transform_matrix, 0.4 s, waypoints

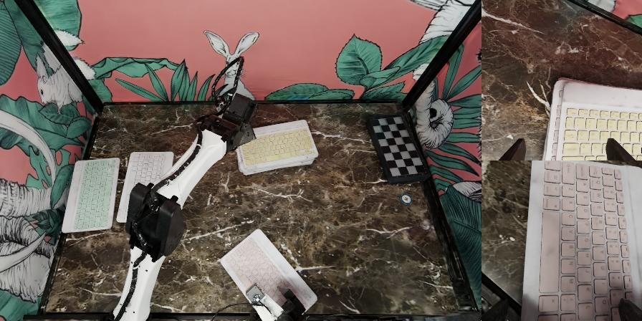R 69 -24 39, 54 29 -79, 63 -76 15, 87. L 531 61 116, 54 -3 -84, 30 -93 23, 66. Camera 38 31 865, 48 2 -88, 0 -100 -2
right matrix: 0.561 0.628 0.540 0.069 0.575 -0.764 0.291 -0.024 0.596 0.147 -0.790 0.039; gripper: 0.087
left matrix: 0.785 0.297 0.544 0.531 0.373 -0.927 -0.032 0.061 0.495 0.228 -0.839 0.116; gripper: 0.066

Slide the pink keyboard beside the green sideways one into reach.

right matrix: 0.558 0.624 0.547 0.069 0.576 -0.766 0.287 -0.024 0.597 0.155 -0.787 0.035; gripper: 0.088
left matrix: 0.786 0.297 0.543 0.531 0.372 -0.928 -0.032 0.061 0.494 0.227 -0.839 0.116
